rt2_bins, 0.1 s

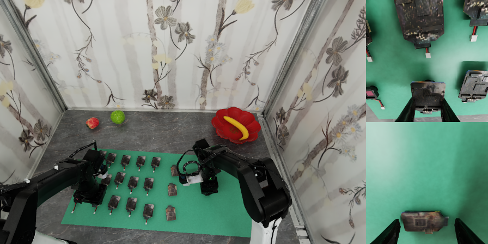R 305 -160 22, -1 -1 -100, 99 12 -1, 70. L 215 281 37, -3 1 -100, -14 -99 -1, 33. Camera -99 -41 874, 67 -1 -74, 3 -100 4

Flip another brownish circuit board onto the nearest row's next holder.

0 128 128 128 128 128 128 70 128 128 128 128 128 128 195
